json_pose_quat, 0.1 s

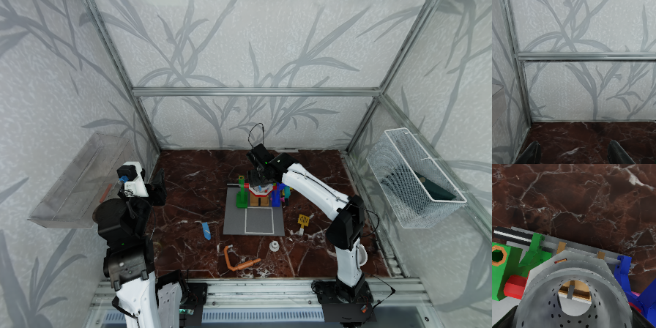R 391 -10 197, 49 9 -87, 21 -98 2, 80. L 246 331 427, 100 0 0, 0 -100 0, 50. Camera -111 61 894, 64 -1 -77, -1 -100 0
{"right": {"position": [0.391, -0.010, 0.197], "rotation": [0.017, -0.961, -0.104, -0.255], "gripper": 0.080}, "left": {"position": [0.246, 0.331, 0.427], "rotation": [0.001, -0.706, -0.001, -0.708], "gripper": 0.050}}

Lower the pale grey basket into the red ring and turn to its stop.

{"right": {"position": [0.392, -0.008, 0.195], "rotation": [0.020, -0.961, -0.108, -0.255], "gripper": 0.039}, "left": {"rotation": [0.001, -0.707, -0.001, -0.707], "gripper": 0.051}}
